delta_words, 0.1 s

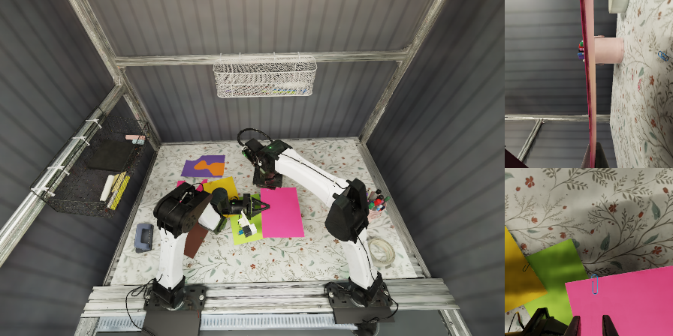R 37 668 435, 0 97 22, 99 3 -15, 18. L 32 715 366, 100 1 0, -1 100 -1, 0. Camera 821, -2 79 62, 100 3 0

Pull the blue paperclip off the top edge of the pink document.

R left 8 down 14 away 5 tipaway 1 cw 1 tipright 2 open 1 L tipaway 0 close 1
